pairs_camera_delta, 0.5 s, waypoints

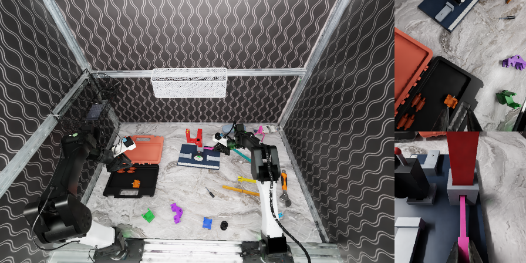R 105 105 1017, -84 26 47, 13 -75 65, 11. L -305 140 746, 55 38 74, 50 57 -66, 22. Camera 870, -3 -66 -75

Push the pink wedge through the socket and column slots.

R: position x=-17 y=-4 z=+0 rotation rx=+0.2 ry=-0.3 rz=+0.1 grip=-11 | L: position x=+0 y=+0 z=+0 grip=+1
